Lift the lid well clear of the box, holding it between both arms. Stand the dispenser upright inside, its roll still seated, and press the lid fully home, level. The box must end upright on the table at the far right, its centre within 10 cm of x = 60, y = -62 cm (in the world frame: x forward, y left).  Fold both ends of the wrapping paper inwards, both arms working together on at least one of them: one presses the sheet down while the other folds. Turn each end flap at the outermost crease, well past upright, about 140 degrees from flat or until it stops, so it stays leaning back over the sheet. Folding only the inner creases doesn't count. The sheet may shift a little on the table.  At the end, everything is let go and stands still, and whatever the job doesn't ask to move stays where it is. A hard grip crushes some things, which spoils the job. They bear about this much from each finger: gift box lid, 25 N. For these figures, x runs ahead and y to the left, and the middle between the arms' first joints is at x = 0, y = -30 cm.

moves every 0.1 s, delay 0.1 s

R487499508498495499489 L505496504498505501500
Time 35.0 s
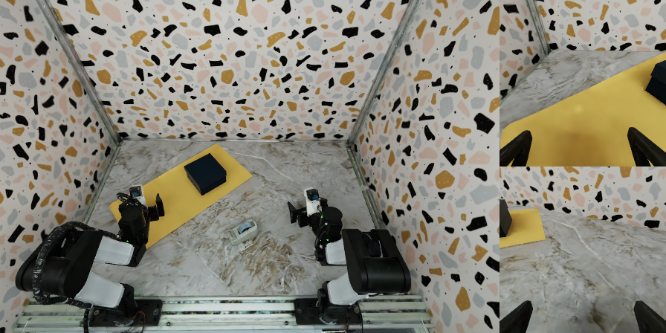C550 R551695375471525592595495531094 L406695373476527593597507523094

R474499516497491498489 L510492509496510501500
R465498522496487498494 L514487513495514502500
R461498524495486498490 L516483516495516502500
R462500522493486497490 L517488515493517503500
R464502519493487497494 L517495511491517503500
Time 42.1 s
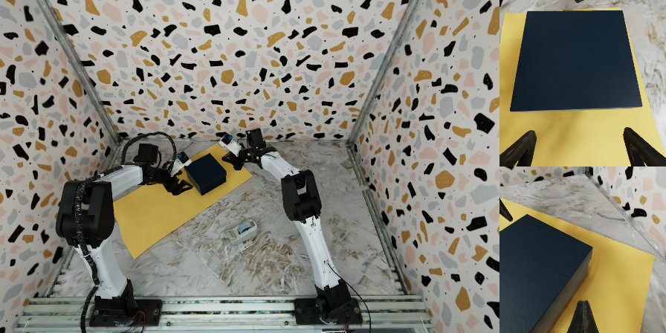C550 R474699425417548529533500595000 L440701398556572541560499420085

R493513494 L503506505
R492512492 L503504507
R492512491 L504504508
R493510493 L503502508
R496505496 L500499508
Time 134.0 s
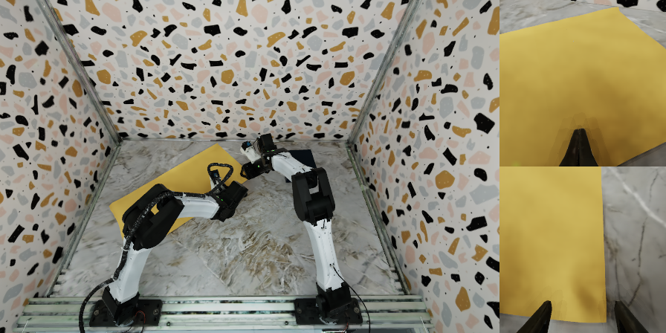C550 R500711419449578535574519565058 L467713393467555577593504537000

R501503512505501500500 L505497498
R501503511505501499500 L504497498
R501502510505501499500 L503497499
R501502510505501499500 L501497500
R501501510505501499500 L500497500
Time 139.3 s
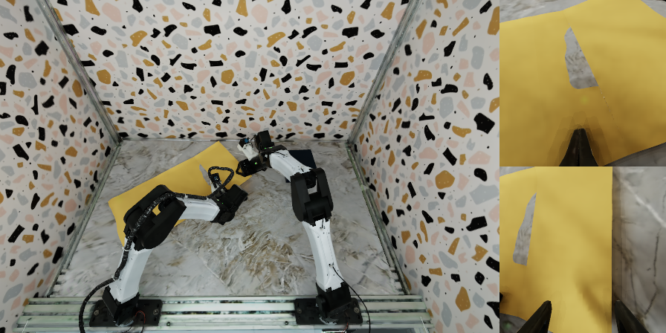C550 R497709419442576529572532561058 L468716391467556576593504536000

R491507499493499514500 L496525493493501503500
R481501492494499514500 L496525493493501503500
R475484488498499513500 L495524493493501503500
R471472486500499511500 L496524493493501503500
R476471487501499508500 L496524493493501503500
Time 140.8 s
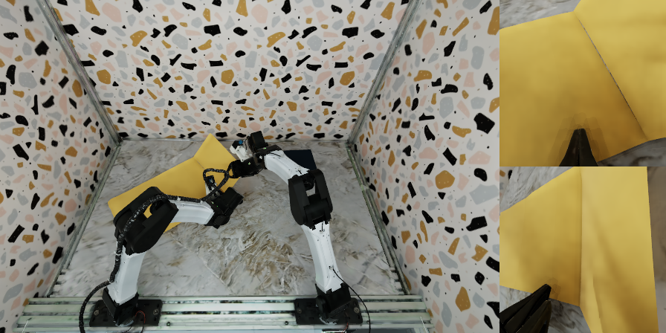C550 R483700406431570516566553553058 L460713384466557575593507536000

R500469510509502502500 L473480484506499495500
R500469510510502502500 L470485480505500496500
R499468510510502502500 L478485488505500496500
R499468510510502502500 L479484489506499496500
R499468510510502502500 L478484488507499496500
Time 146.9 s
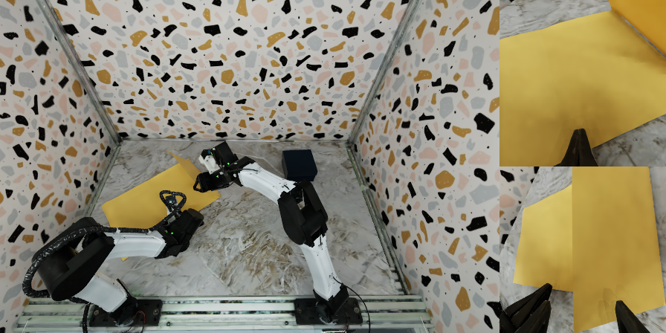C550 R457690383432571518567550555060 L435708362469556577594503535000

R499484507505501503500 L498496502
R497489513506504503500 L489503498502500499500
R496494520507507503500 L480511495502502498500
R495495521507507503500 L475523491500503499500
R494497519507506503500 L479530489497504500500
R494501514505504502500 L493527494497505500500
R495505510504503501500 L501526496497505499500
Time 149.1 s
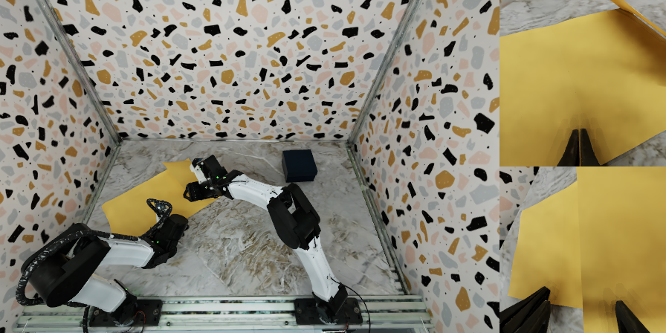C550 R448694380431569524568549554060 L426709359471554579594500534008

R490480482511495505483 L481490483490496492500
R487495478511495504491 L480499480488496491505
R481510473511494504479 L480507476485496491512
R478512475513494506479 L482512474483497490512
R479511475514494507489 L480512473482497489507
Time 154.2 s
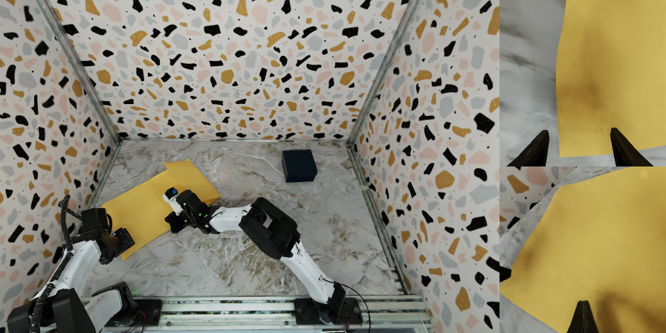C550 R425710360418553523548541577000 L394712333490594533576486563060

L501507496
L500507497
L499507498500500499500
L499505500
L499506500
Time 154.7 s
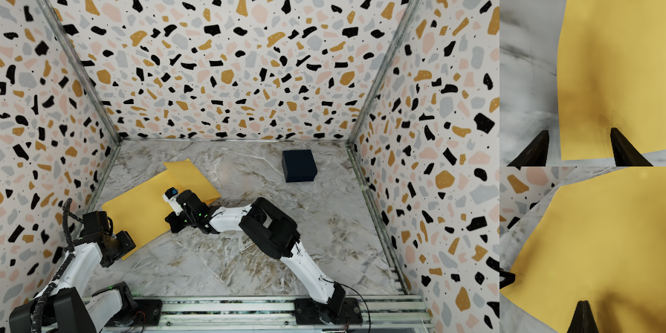C550 R425710360418553523548541577000 L394715331491594532576486563060

L500506501
L500508500
L500500500
L500500500500500500500
L501499499
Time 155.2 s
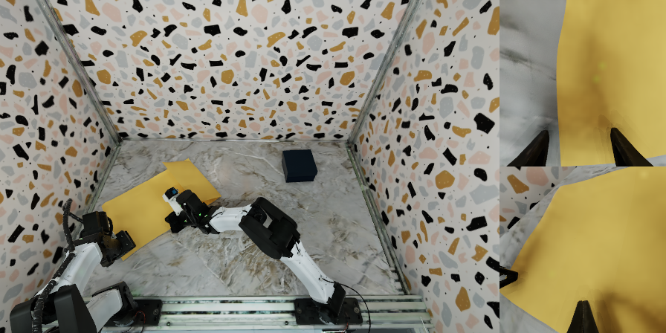C550 R425710360418553523548541577000 L394715332490594534576485563060

hold
R503510497499500499500 L501502497498500500500
R505521494498500498500 L502504496497499500500
R507526492497501497500 L503503499
R509532490496501495500 L503502502498499500500
R511531490495501494500 L505501506
R512527492495501493500 L507499510500499500500
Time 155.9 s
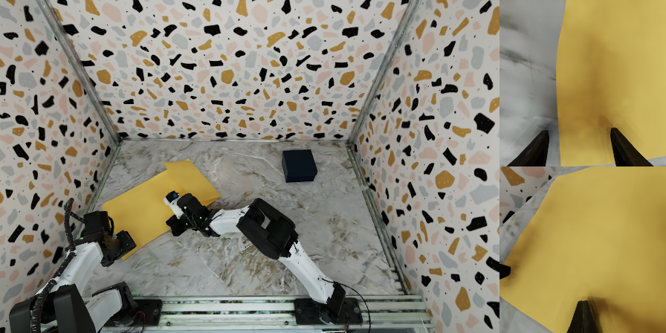C550 R425714359419554522549541577000 L394716332489594533577487563060

R514528492494501492500 L510499512
R515531491494501491500 L512500512
R516532491493502491500 L511499511502498498500
R517534490493502490500 L511499510502497497500
R517535490493502490500 L510496506501498496500
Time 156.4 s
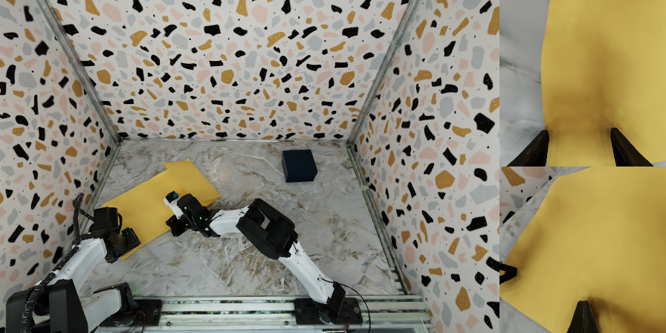C550 R425715359419554522548541577000 L396716335486594532577491563060

R517535490493501490500 L511493504501499496500
R518535490493501490500 L512487505502499495500
R518536489493501490500 L512481506502500495500
R518536489492501489500 L510475508503500496500
R518536489492501489500 L510472510504500497500
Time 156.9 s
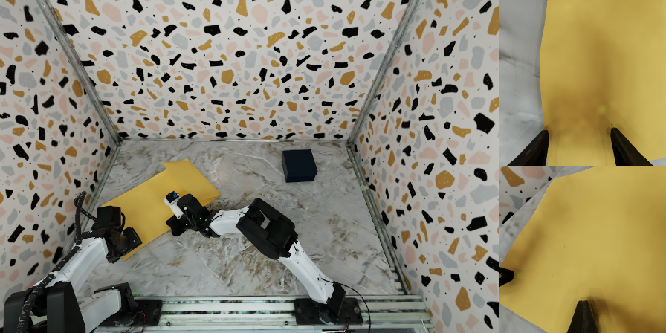C550 R425715359419553523549541577000 L397713334486594530576491564060

R518536489492501489500 L511473510504500495500
R518537489492501489500 L511473509505500494500
R518537488492501489500 L505481501507501490500
R519538488492501489500 L499489493509502487500
R519539488491501488500 L495495493512503485500
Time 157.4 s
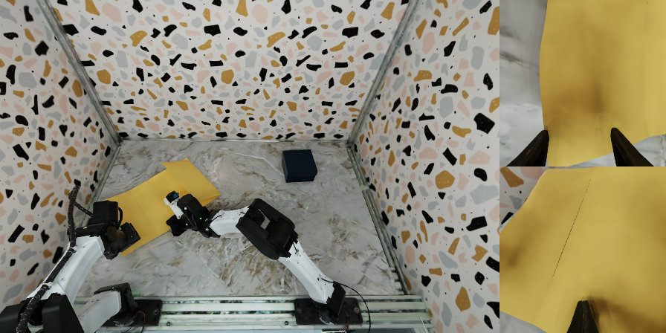C550 R425715359419554524549541577000 L397706335491593536574482565061

R519540487491501488500 L494500493512505486500
R520541487491501488500 L502510497510507485500
R520542487491501488500 L507515502510508485500
R521543486491501487500 L517513509510508486500
R521544486490501487500 L522507515511506487500
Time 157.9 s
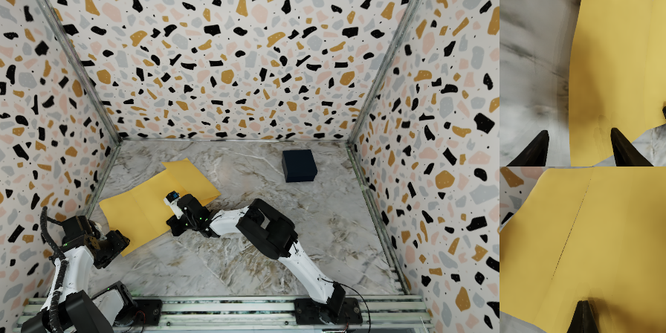C550 R425715359419554524549541577000 L395712331508590543568464564061

R522545486490501487500 L519489527512504492500
R522545485490501486500 L514478534511501495500
R522545485490501486500 L510470535507499496500
R522546485490501486500 L505463535504497497500
R523546485490501486500 L501459538503496498500
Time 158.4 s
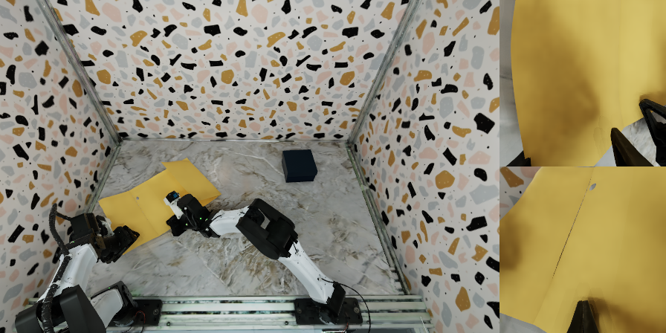C550 R425715359419554524549541577000 L401707340516585551569454556061

R523546485490501486500 L501462535500496498500
R523546485490501486500 L500476522499496498500
R523546485490501486500 L501478522498496499500
R523547485490501486500 L504478524498497499500
R522545486490501486500 L503480522
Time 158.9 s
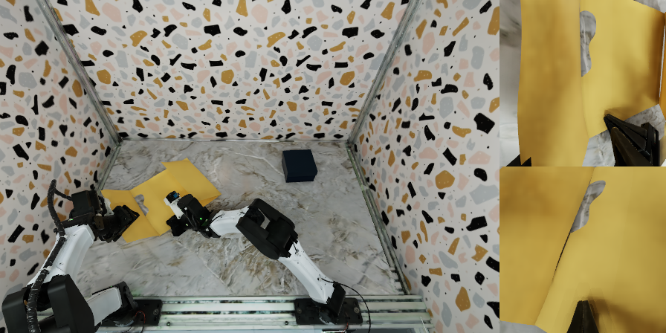C550 R425715359418553524549541577000 L402697352516584551568453556061

R522544486490500486500 L504478527
R522545486490500485500 L507479528499497500500
R522545486490500485500 L514479534500497500500
R522545486490500485500 L515480533502497501500
R522545486490500485500 L513485527503496501500
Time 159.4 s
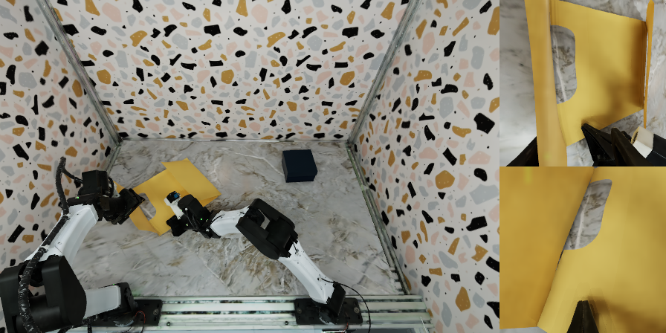C550 R425715359418553524549541577000 L406691362517584551569453555061

R522545486490500485500 L508487522503495501500
R521543487491500486500 L507489519503496501500
R520542488491500486500 L508490517503496500500
R519541488492500486500 L508491516503497500500
R519540489492500487500 L508492515502497500500
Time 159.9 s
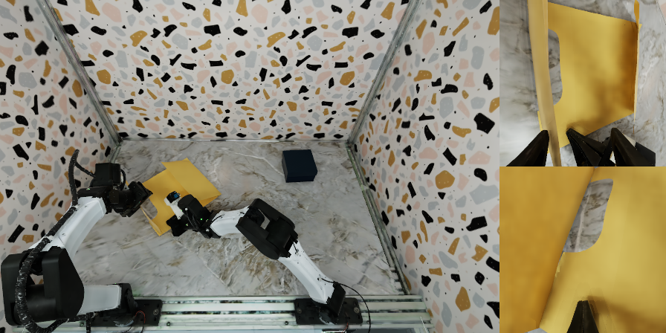C550 R425715359418553524549541577000 L412689367516584551568453556061

R518539489492500487500 L507492514502498500500
R517538489492500487500 L506491514503498500500
R517538490492500488500 L506491513503498500500
R516537490493500488500 L506491513503498500500
R516537490492500488500 L505491512503498500500
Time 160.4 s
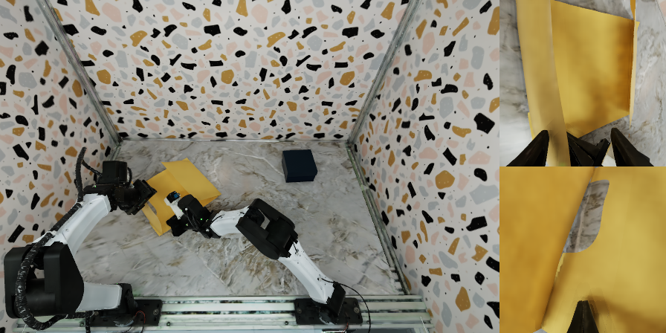C550 R425715359418553524549541577000 L415690369517585551568453556061

R516537490492500488500 L502491510503498501500
R516537490492500488500 L500491509503498501500
R516537490493500488500 L500491509503498501500
R516537490493500488500 L500491509503498500500
R516537490492500488500 L500491508503499500500
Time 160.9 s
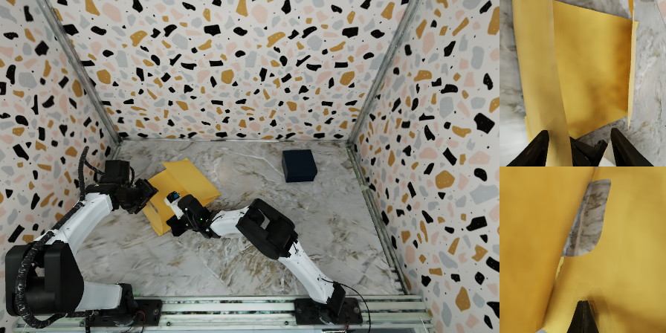C550 R425715359418553524549541577000 L415690370516585551568453557061

R516537490492500488500 L500491508
R516537490492500488500 L500491508
R516537490493500488500 L500491508
R516537490493500488500 L500491508
R516537490492500488500 L500491508
R516537490492500488500 L500493507
R516537490492500488500 L500496504
R516537490492500488500
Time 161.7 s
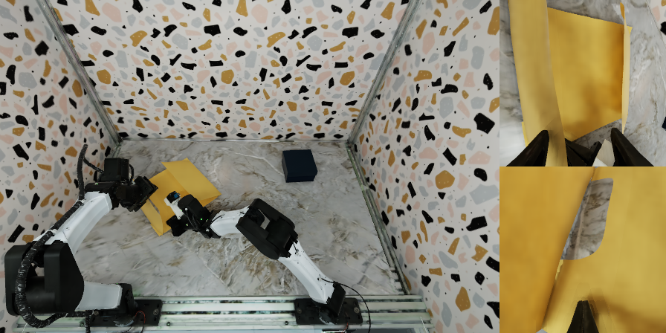C550 R425715359418553524549541577000 L415688372516583553567451556061

R516537490493500488500
R516537490493500488500
R513522492494499492500 L501500503500498501500
R511507494496499496500 L502500506
R510499495497498497500 L502499507500497501500
R507485498499498501500 L501498507500497501500
R504471500501498504500 L500498507501496501500
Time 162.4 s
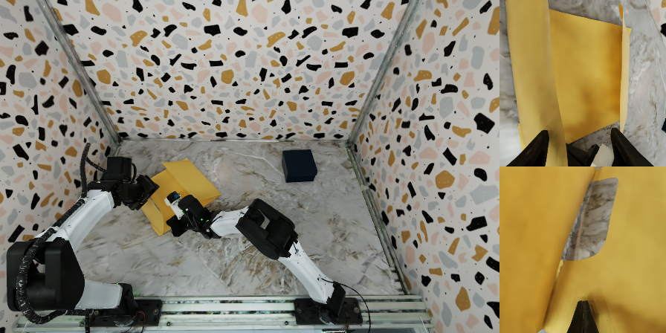C550 R426715359418552524549541577000 L416688373515584553567452557061

R502464500502497505500 L500499507501497501500
R506452502504497508500 L500500505
R509439505507497512500 L500500504
R522438505508496512500 L502500504
R529438507509495513500 L503501505
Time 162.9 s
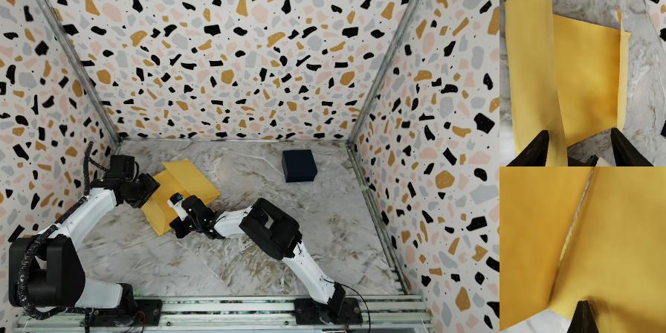C550 R431713357418553521547543577000 L416688375513583554566452558061

R520441508509496512500 L503501504
R517444509509496512500 L507505508
R516446509510496512500 L511508511
R521450507508496510500 L515513516
R521451511508497510500 L516516517
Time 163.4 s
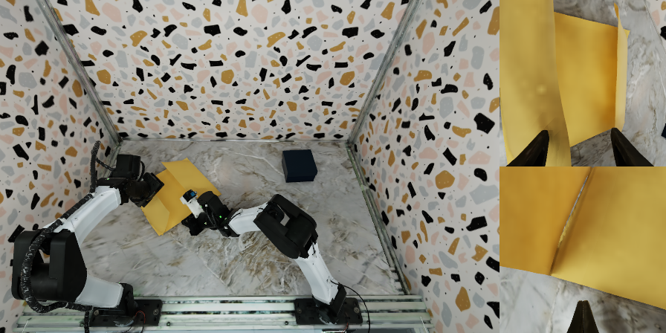C550 R442710357417552519545543578000 L420690377513584553566453558061

R514451512508498509500 L516517519
R510454510507497508500 L515518519502497500500
R504457507507497508500 L510512515502497500500
R502460506507497508500 L504506511502497500500
R500463505506498507500 L498490503503498500500
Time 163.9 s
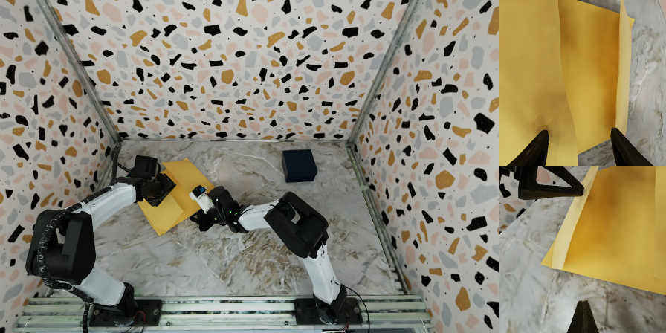C550 R449706360416551520544543579000 L427698383513584552566453559061

R498463504506498507500 L496478498
R499464506506498506514 L494465493
R501465507506499505507 L491454490501501500500
R500465508506499505500 L493463490
R508457511508498503519 L487475477498501500513
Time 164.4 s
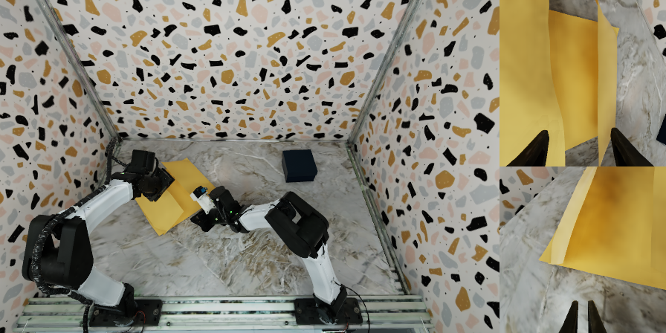C550 R450708359417553518545543578005 L426686384513581557565450557061

R516450514509497500523 L482488463495501500513
R520445516509496499513 L479491457494501501507
R523441517510495497534 L479490453495501501516
R524442515510493496533 L480492452495502501516
R525446512509493495518 L481496453494503500509
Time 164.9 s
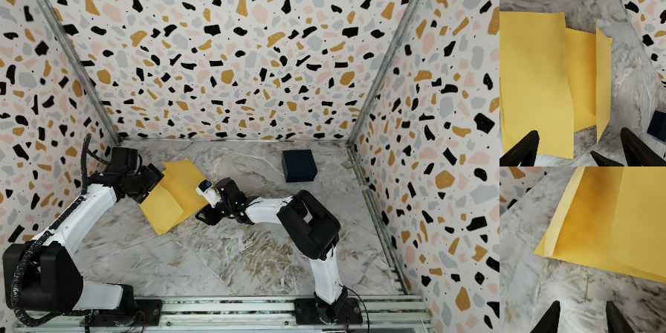C550 R458702363422559519547537580051 L419678375512581558564449558084

R521452508507493496500 L485499460494503500500
R519456507507493496534 L492504470495504500505
R516458505506493497533 L497508477495504500505
R515457505507494498518 L499510482495503500500
R513455506507495500500 L498508484496502500500
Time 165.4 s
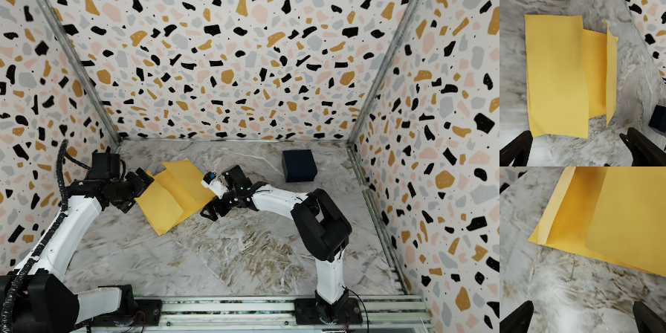C550 R467696366429569516547529584092 L414674366512582556565450558092

R510455505507495502500 L498506486496502500500
R508456506507496503500 L498506487497502500500
R507457506507496504500 L498505487497502500500
R506457506507497504500 L498504488
R505456507508497504500 L498504488
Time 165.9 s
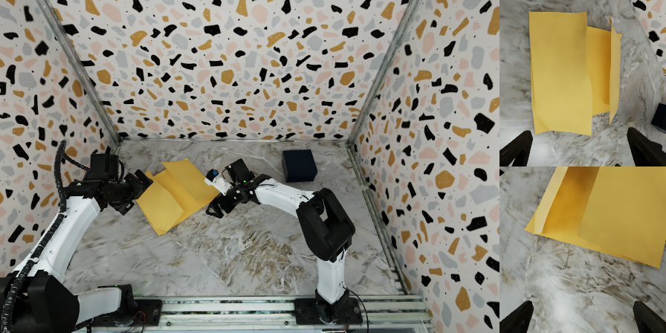C550 R471695367433573514546527585092 L414674364512583555565451558092

R503455506508497505500 L499504489
R501457506508497506500 L499504490
R500459506508498506500 L499504490
R499460506508498507500 L499504491
R498459506508499507500 L500504491
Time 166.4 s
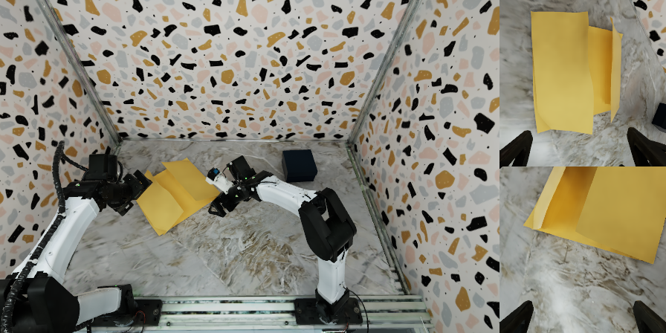C550 R473694367435575512545525586092 L413674364512583555565452559092

R497459507508499508500 L500504491
R497459507508499508500 L500504491
R497459507508499508500 L500504491
R497459507508499508500 L500504491
R497459507508499508500 L500504492
R497459507508499508500 L500505494
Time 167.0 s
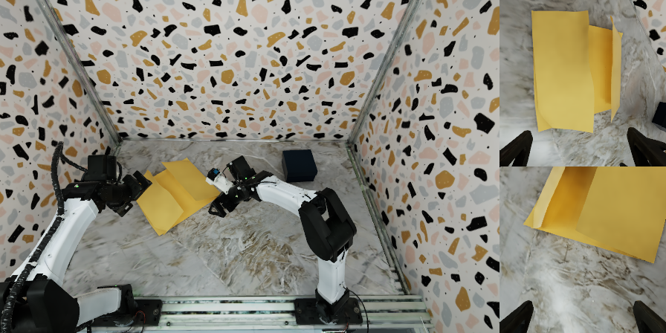C550 R473693367434574513545525586092 L413674362513583554565452558092

R497462506507499507500 L500504497
R497473504505499505500 L500503499
R498490500502499502500 L500502499
R500502498 L500502499
R500505498 L500502499
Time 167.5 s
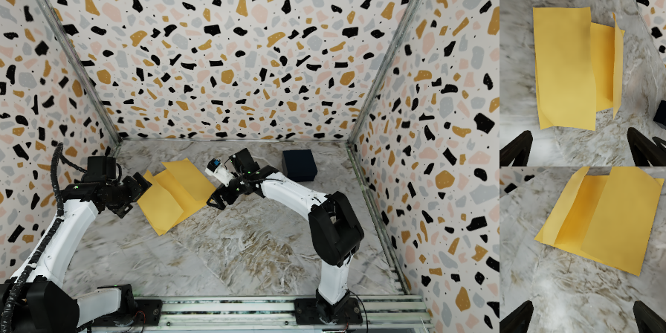C550 R472682369429569517543521588092 L413675362513583554566452558092

R500505498 L500502499
R500505498 L500502499
R500505498 L500502499
R500505498
R500505498
R500504498
R500504498
R500504499
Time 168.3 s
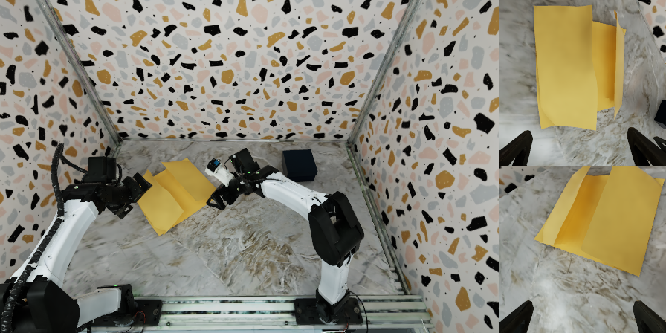C550 R472682369429569517543522588092 L413675361513584553566452558092

R500504499
R500504499
R500504499
R500504499
R500504499
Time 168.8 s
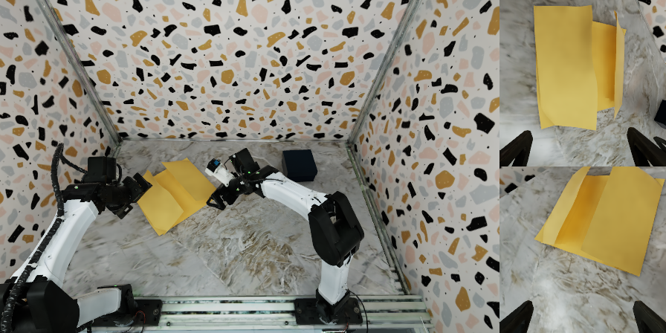C550 R472682369429569517542522588092 L413675361513584553566452558092

R500504499
R500504499
R500504499
R500504499
R500504499
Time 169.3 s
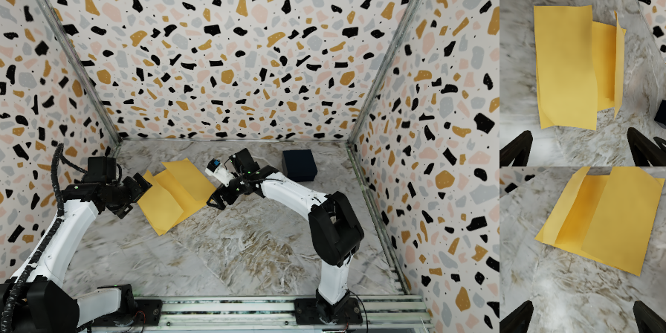C550 R472682369429569517542522588092 L413675361513584553566452558092

R500504499
R500504499
done
